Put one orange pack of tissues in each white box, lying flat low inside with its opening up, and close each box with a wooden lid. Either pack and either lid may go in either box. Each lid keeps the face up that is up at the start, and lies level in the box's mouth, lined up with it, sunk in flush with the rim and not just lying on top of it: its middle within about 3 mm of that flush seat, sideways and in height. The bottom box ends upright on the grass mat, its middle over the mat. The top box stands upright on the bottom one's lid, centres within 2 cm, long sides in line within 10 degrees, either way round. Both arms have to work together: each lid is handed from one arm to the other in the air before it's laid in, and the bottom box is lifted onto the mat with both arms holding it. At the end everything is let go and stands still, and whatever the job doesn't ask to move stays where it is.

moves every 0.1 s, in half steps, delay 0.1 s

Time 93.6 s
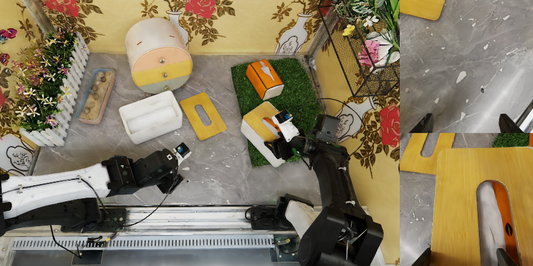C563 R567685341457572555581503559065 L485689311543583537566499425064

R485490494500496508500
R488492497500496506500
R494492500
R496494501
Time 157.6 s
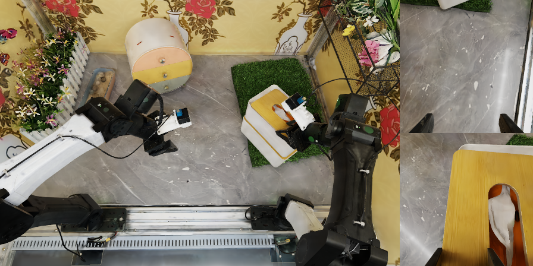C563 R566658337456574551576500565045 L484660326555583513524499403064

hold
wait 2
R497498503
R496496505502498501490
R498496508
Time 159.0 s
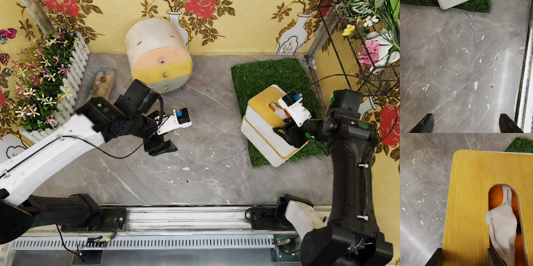C563 R564659340455574550575501566045 L484660326555583513524499403064

R504490509
R502490509
R502490507
R502490507
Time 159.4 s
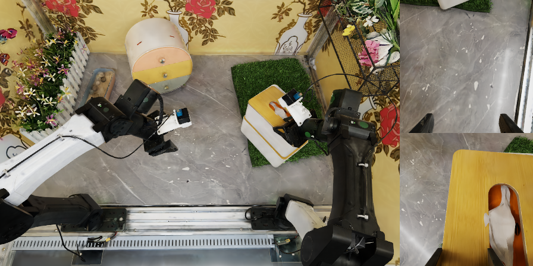C563 R564659340456574551576501565045 L484660326555583513524499403064

R501492504
R501494504
R499496502
hold
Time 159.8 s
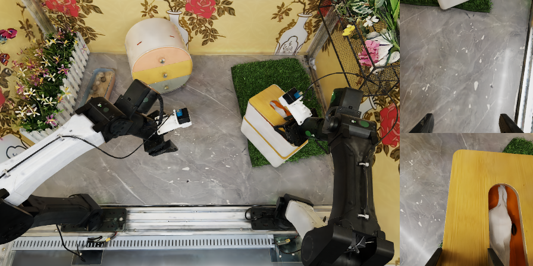C563 R565658341456574551576500565045 L484660326555583513524499403064

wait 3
R498498499502500501514
R500498500500500500510
R498500499500500500508
R497502495
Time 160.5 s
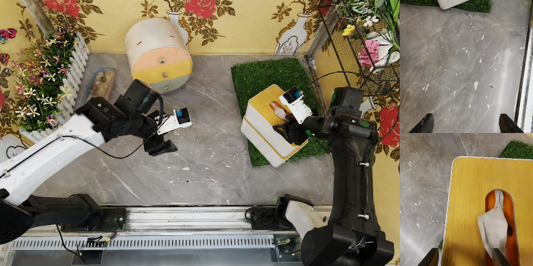C563 R565657342457573553576498565056 L484660326555583513524499403064

R498506493
R498508493
R496512493497502503531
R496516493499504504531
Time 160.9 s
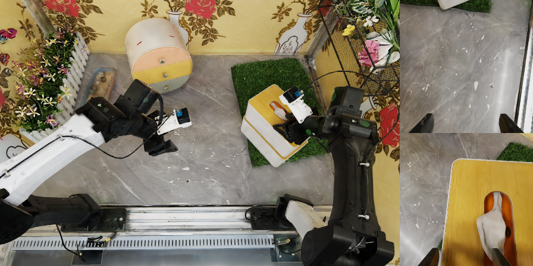C563 R565657342457573553576498565055 L484660326555583513524499403064

R494522492500508506525
R493526494502510509509
R494520498500508508505
R498514501500506506500
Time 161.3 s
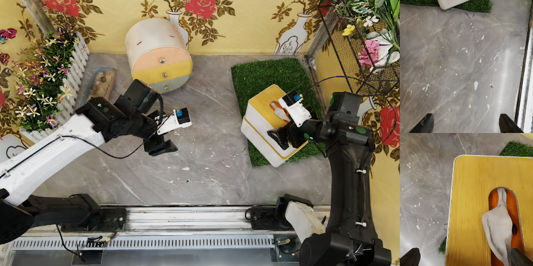C563 R564659340457571555578498563093 L484660326555583513524499403064

R499510504499504504500
R499510504
R501510502
R504512507
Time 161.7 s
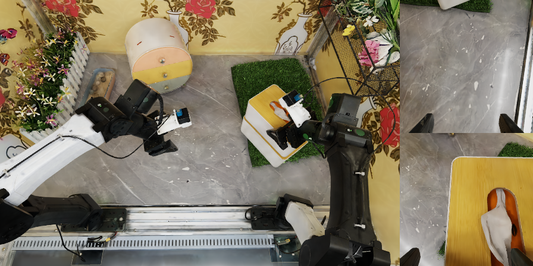C563 R564659341457570557579498562093 L484660326555583513524499403064

R507512510
R507512510
R507508510
R506504508
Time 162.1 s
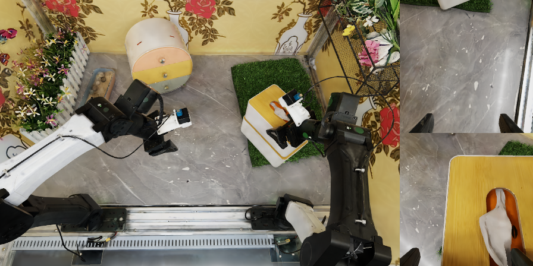C563 R564660342456571555579500562093 L484660326555583513524499403064

R506502508
R505502505
R505500505
R505500505
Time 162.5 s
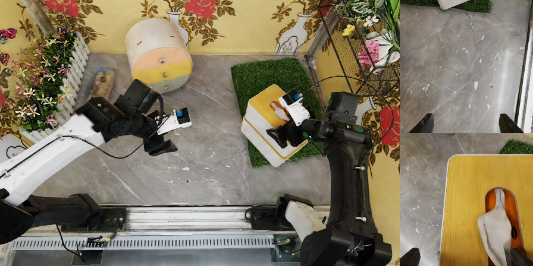C563 R565660342456571555579501562093 L484660326555583513524499403064

R505500505
R503500505
hold
hold
hold
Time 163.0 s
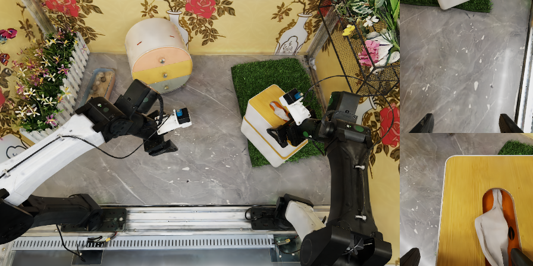C563 R565660343456571556579500562093 L484660326555583513524499403064

hold
R499496498
R497494497
R495476495
R494460492
R504440480
R512434464
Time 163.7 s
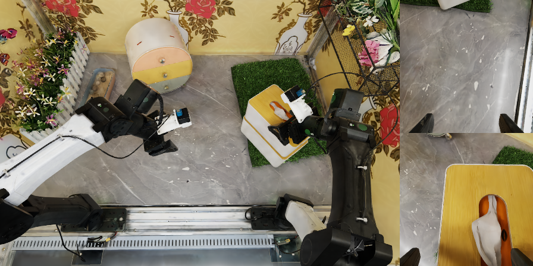C563 R565655344457569558579498562093 L484660326555583513524499403064

R521454450493500504500
R520478443489498503500
R512498443486496504500
R502502449488492505500
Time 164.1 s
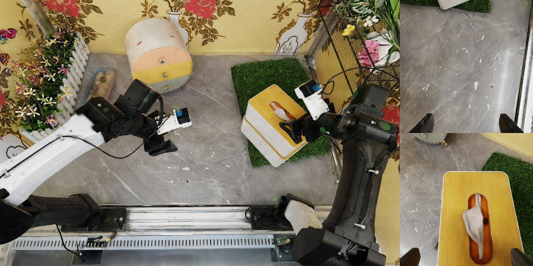C563 R571646340459569560581496559093 L484660326555583513524499403064

R500498456492492506500
R498498464493492504500
R493500473495494505500
R491502474495494505500
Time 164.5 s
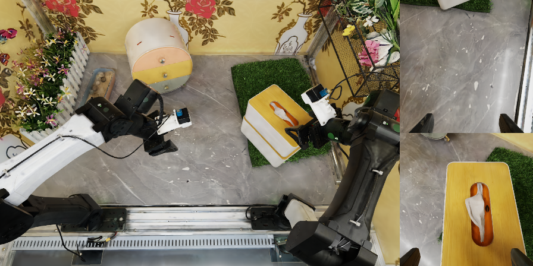C563 R573645335459570559580497560093 L484660326555583513524499403064

R495502474495496505500
R498500472495498505500
R499500473495498505500
R494500477495496505500
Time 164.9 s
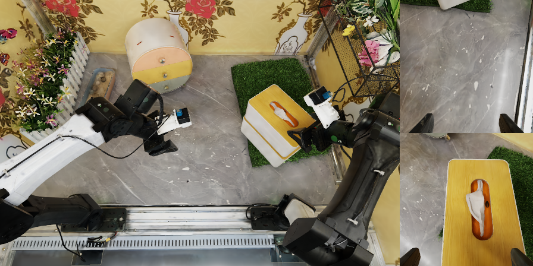C563 R574645334459570559580497560093 L484660326555583513524499403064

R490502483495496505500
R487502486495496505500
R487502486495498505500
R489502488495498505500
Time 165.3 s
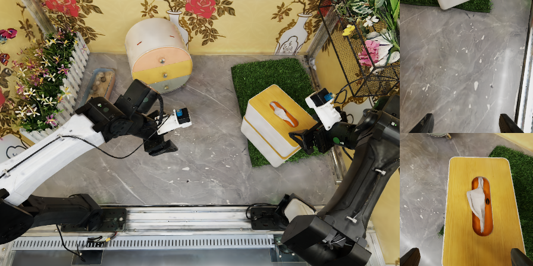C563 R575645332458570558579497561093 L484660326555583513524499403064

R489502488495498505500
R490500491496498505500
R493500494
R497500497
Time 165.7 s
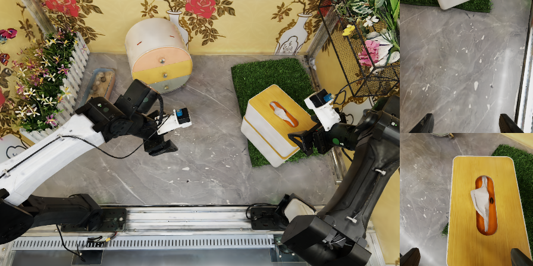C563 R574645331457570557579499562093 L484660326555583513524499403064

hold
hold
hold
hold
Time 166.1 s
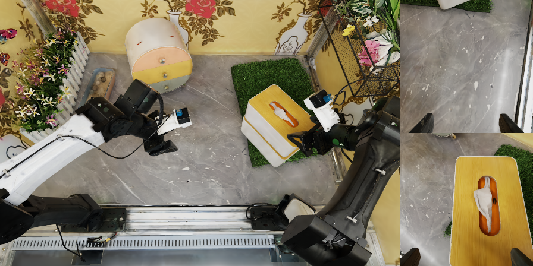C563 R573645331456570556578500562093 L484660326555583513524499403064

hold
hold
hold
hold
